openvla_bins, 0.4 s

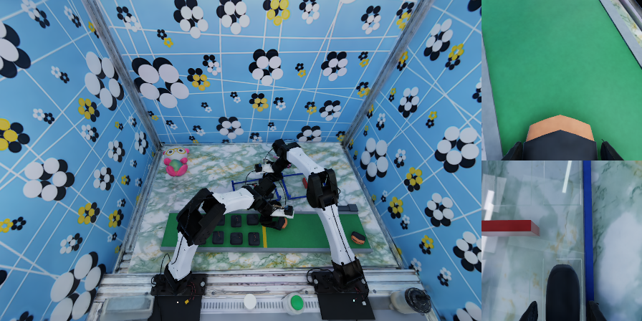R 133 100 1035, -48 63 61, -19 -75 63, 39. L 172 269 864, 66 64 39, -34 72 -61, 63. Camera 893, -1 -63 -77

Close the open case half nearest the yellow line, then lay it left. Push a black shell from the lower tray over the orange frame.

128 128 128 128 129 128 31 128 128 128 128 128 128 105
